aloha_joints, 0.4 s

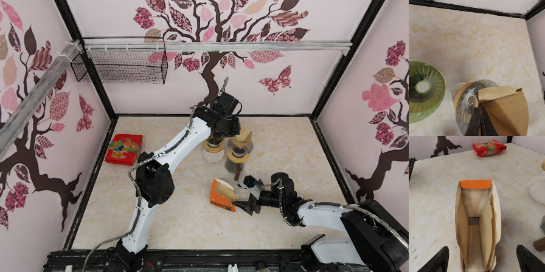R joints 28 76 15 30 -36 -19, 223 -78 92, 34 84 -42, 93 -37 0, 78. L joints -39 125 129 -54 3 -35, 435 -60 226, 46 -43 -78, -19 -90 39, 0. Camera -152 57 885, 65 0 -76, 0 -100 0
[-0.683, 2.190, 2.243, -0.943, 0.054, -0.609, 0.00, 0.484, 1.318, 0.253, 0.519, -0.634, -0.338, 0.82]

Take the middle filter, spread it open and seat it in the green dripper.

[-0.683, 2.190, 2.245, -0.944, 0.054, -0.606, 0.00, 0.482, 1.328, 0.244, 0.523, -0.653, -0.341, 0.82]
